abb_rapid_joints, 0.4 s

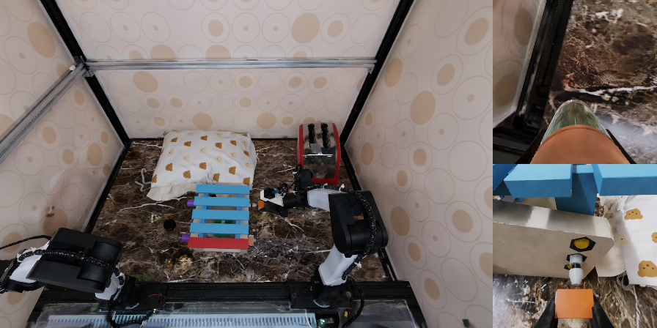R joints 7 96 44 -14 -56 -74, 296 -126 88, 13 86 -49, 98 -4 19, 31. L joints 85 72 35 -44 27 69, 94 501 63, 46 10 -88, 23 -97 1, 52. Camera -151 -56 866, 64 -1 -76, -1 -100 0
T_ROB_R: MoveAbsJ [7.2,95.7,44.3,-13.9,-56.4,-73.9], vmax, fine, tool0;
T_ROB_R: g_MoveTo 31.1;
T_ROB_L: MoveAbsJ [84.7,71.6,35.2,-44.5,26.6,69.0], vmax, fine, tool0;
T_ROB_L: g_MoveTo 51.6;

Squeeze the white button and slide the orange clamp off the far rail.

T_ROB_R: g_MoveTo 25.8;
T_ROB_L: MoveAbsJ [85.0,71.5,34.1,-42.3,30.1,69.3], vmax, fine, tool0;
T_ROB_L: g_MoveTo 45.6;
